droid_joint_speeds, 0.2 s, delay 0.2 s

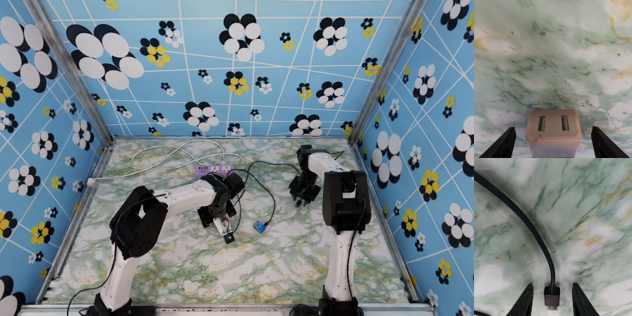R joints 2 126 93 -60 -2 38, 400 -281 14, -6 3 -100, -58 -82 1, 38. L joints -44 122 89 -52 -10 110, 321 39 20, 16 8 -98, -44 90 1, 76. Camera -123 -45 893, 64 1 -77, 1 -100 -1

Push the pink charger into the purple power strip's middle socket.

[0.00, 0.00, 0.00, 0.00, 0.00, 0.00, 0.59, 0.00, 0.00, -0.01, 0.01, 0.00, 0.00, 0.18]
